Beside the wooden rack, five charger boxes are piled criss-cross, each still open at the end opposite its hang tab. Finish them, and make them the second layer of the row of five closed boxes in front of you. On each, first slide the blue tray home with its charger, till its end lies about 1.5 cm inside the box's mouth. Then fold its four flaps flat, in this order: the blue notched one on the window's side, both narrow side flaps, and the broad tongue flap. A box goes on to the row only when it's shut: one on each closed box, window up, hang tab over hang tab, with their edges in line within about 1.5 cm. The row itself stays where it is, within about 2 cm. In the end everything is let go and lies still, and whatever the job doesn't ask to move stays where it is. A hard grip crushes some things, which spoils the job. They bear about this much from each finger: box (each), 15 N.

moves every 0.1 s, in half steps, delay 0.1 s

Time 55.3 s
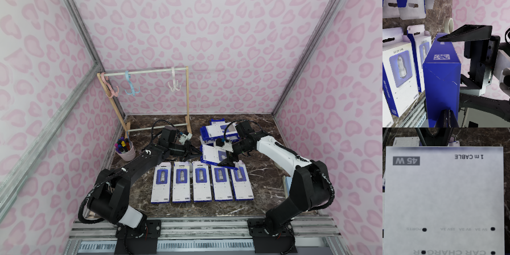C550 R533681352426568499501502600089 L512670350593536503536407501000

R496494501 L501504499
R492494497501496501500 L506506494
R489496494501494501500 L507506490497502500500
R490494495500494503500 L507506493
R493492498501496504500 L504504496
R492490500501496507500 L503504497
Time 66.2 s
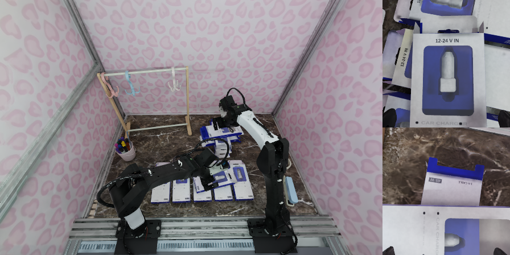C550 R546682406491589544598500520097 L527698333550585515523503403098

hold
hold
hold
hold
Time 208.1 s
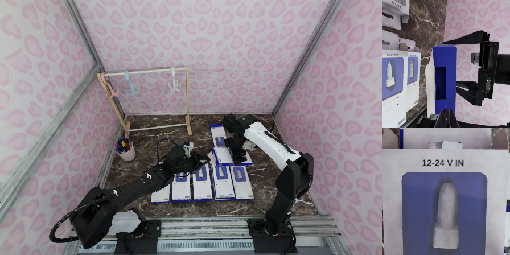C550 R551679351500600497519498402089 L520668341588530537529405508000

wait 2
R494500494 L491516503497498508500
R490500493500496500500 L483534502495498515500
R489500491 L475556496491500525500
R486500488500494500500 L469574491489502535500
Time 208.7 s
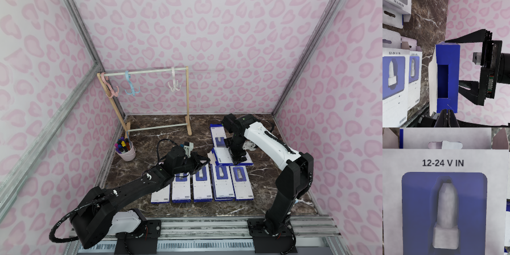C550 R550679351500600498519498402089 L520669341588532536531405509000

R475500482500488500500 L471576481483504535500
R465502475500484500500 L474572472482504533500
R461502471500482500500 L487550474484504521500
R464500471500482500500 L498528477488504511500
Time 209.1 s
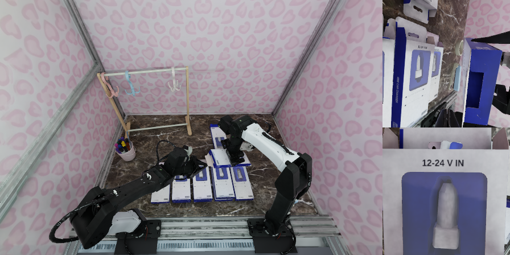C550 R547679349500600498523498403089 L517677338584544532542410514000

R482500484500490500500 L506498492497502500500
R502500496500498500500 L510478505503498492500
R513500505500504500500 L514460515507496485500
R518500508500506500500 L516446520512494478500
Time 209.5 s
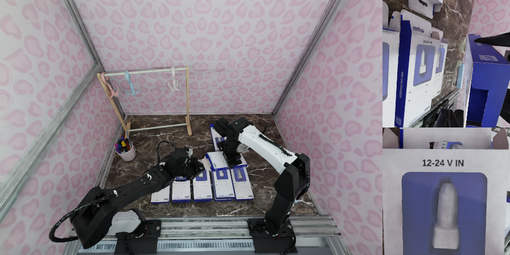C550 R543680346500600498529498404089 L517678337583546530543411516000

R515500505 L519442517512496475500
R510500502 L518444513511496476500
R500500494500498500500 L515460505506498483500
R492500488499494499500 L514472498503500489500
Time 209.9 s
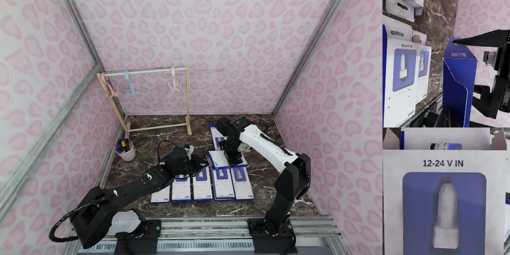C550 R544680348500600498527498404089 L520672339587536533534407512000

R486498485500492500500 L510490493499500496500
R483498483500490500500 L506500492497500500500
R486498485500492500500 L502504496
R492498488 L497506500498500504500
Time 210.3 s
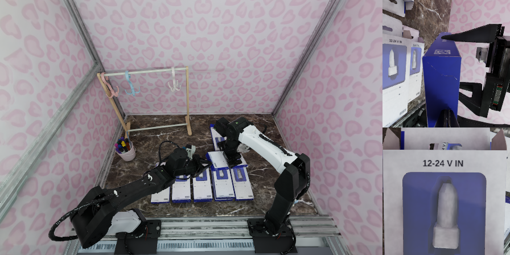C550 R543680347500600498529498404089 L522670337589533532531406512000

R492498488 L496506501
R492498488 L497504503
R492498488 L497504503
R492498488 L499504501
R492498491
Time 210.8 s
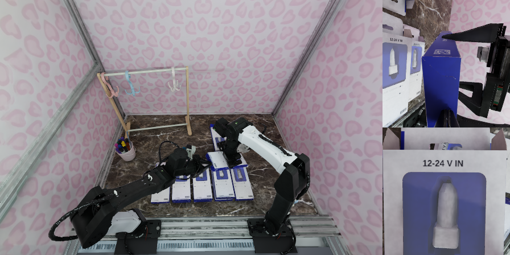C550 R543680346501600498529498404089 L522670337589534531531406513000

R493496493
R494496494 L498500504
R494496494
R494496494
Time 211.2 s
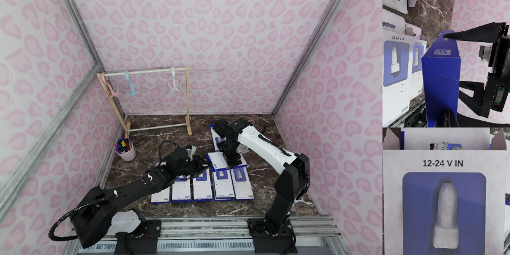C550 R543680346502600498530498405089 L522671336589535530533406513000

R494496494
R494496494
R493496496
R493498496
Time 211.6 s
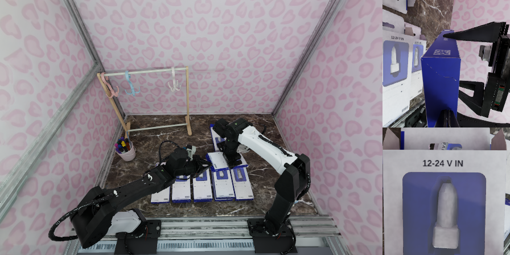C550 R543680346502600499530498405089 L522670336589535530533406512000

R494498497
R494498497 L494500503501496499500
R493498498498496504500 L490498501
R497500500503482503500 L473496498503492497500
R503502503507470504500 L458492496506490494500
R521514502516442502500 L435494495507484493500
R546526508527422496500 L424496495507482490500
R575540512540400487500 L434496491506486492500
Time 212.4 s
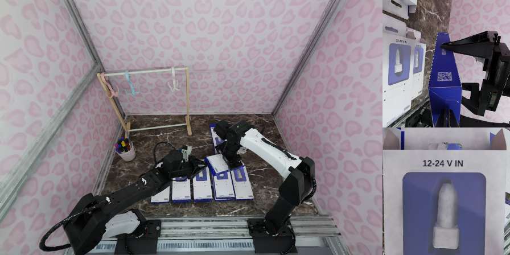C550 R542680342495600499547502412089 L516669336588532536530405511000

R586546518549388482500 L449496490506490492500
R596556522554384473500 L472500494503496494500
R598560525557384468500 L485510495
R591562527553396463500 L493508496
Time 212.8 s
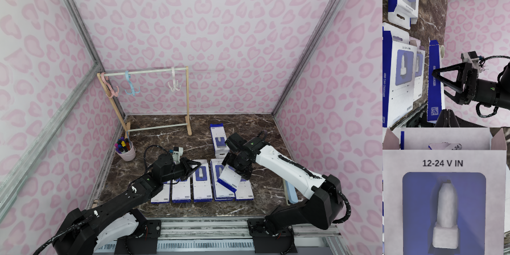C550 R552688333491599511587513452089 L509667335586528542527404509000

R587560525549408462500 L494508494
R570544530542436466500 L494508494
R559532533533460471500 L494508494
R543514539525482477500 L496504496
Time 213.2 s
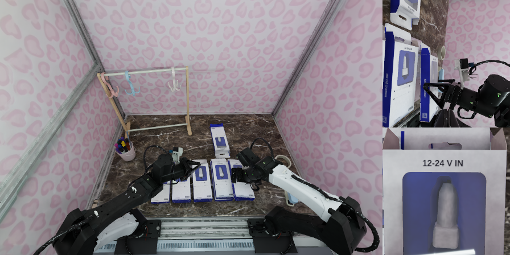C550 R562698328491597523600510498089 L508668335586529542527404510000

R537508542520498481500 L497496497
R533504540516506482500 L500492497
R534504536515510483500 L501494499
R536504535513512485500
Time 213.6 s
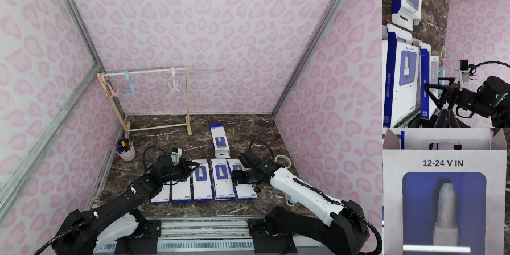C550 R562698329491596526599508507089 L508668335586528542526404509000

R534504533513512485500
R530504529510510485500
R522504520507508487500
R518504513505506490500
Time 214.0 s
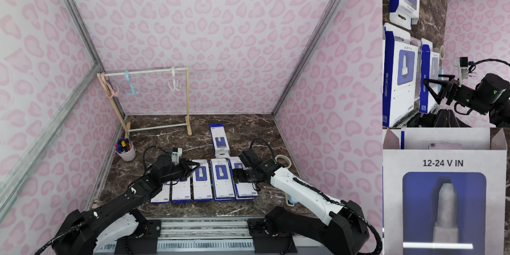C550 R564699332494595530600505505089 L508668335587527542526404509000

R513502507503504494500
R506500503
hold
hold
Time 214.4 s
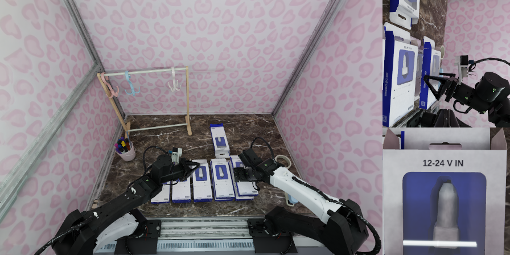C550 R567699334499595532600501502089 L508668335587527542526404509000

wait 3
R499504501
R498508504501500499500
R500518506
R500526506504500496500
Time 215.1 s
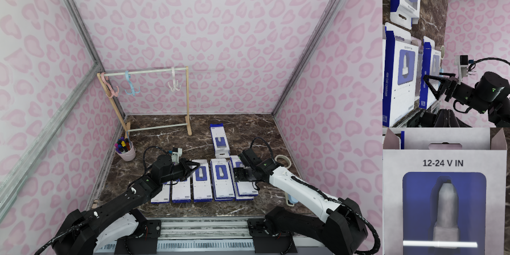C550 R567700334499595532600500502089 L508668335587527542526404510000

R500532506
R498532507
R496528507503500500500
R494524506
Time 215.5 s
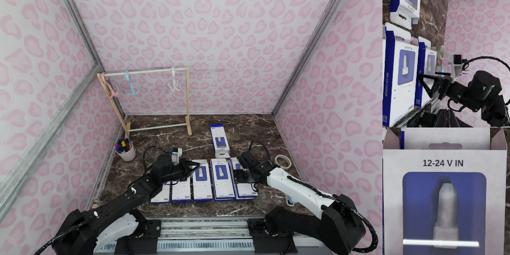C550 R568705334502595532600498502089 L508668335587527542526404510000

R496516504
R496510501501498501500
R496504501
R496502501
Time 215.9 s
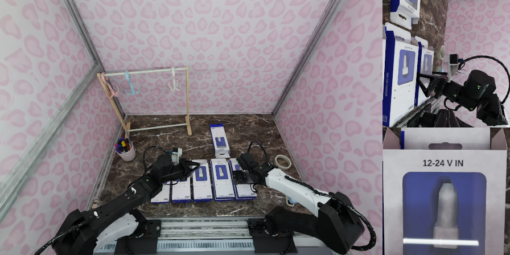C550 R568708334502595532600498502089 L508668335587527542526404510000

hold
hold
hold
hold
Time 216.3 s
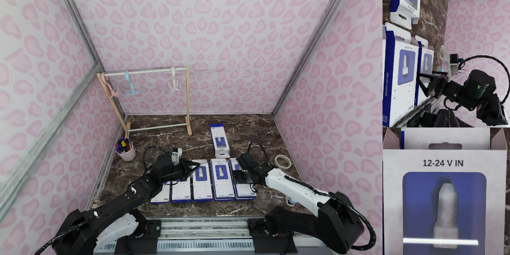C550 R568708334501595532600498502089 L508668335587527542526404510000

hold
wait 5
R500500500500500500509
R501500499500500500509
R500500500500500500506
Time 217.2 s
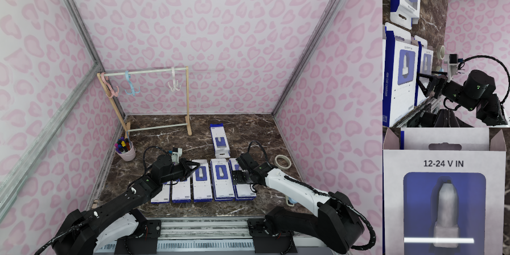C550 R567708334501595532600498502094 L508668335587527542526404510000

hold
R500496500
R500492503504500502500
R500480506510500505500
R500466508515500507500
R497446514524500513500
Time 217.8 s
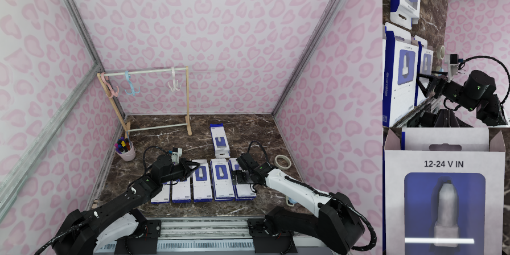C550 R567707334500594534600499502097 L508668335587527542526404510000

R497434517528502515500
R489426535528500515500
R482420553525500512500
R462418597520498506500
